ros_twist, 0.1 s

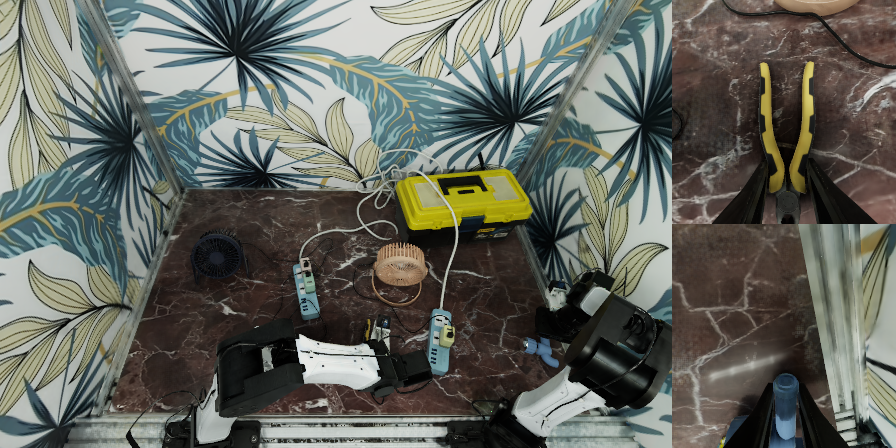R 231 -497 18, 13 -7 -99, -28 -96 3, 22. L 163 -46 16, 46 -3 -89, -21 -98 -7, 38. Camera -109 59 889, 62 -2 -78, -1 -100 2

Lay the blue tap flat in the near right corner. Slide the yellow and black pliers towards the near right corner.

right_twist: {linear: {x: 0.000, y: 0.000, z: 0.000}, angular: {x: 0.00, y: 0.00, z: 0.00}}
right_gripper: {position: 0.040}
left_twist: {linear: {x: 0.000, y: 0.005, z: -0.001}, angular: {x: 0.03, y: 0.02, z: 0.01}}
left_gripper: {position: 0.000}
